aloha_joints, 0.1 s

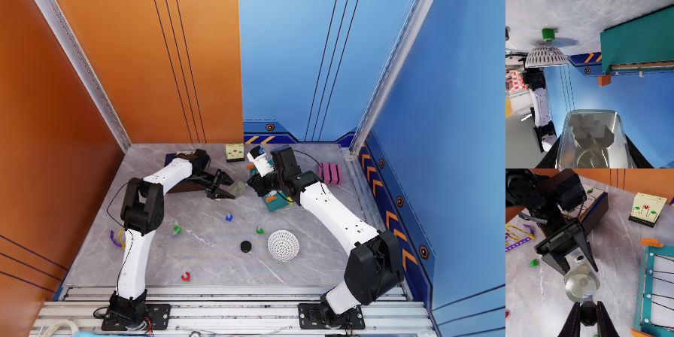R joints 27 88 76 -29 -21 -2, 365 -58 231, 47 62 -62, 67 -71 -20, 15. L joints -18 135 110 -62 76 -88, 391 12 135, -28 -93 -26, 95 -31 9, 45. Camera -134 -58 879, 65 0 -76, 0 -100 0
[-0.309, 2.358, 1.926, -1.082, 1.320, -1.535, 0.49, 0.463, 1.543, 1.322, -0.513, -0.364, -0.041, 0.17]

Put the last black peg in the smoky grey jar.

[-0.309, 2.358, 1.926, -1.082, 1.320, -1.535, 0.37, 0.474, 1.534, 1.284, -0.415, -0.377, -0.033, 0.00]
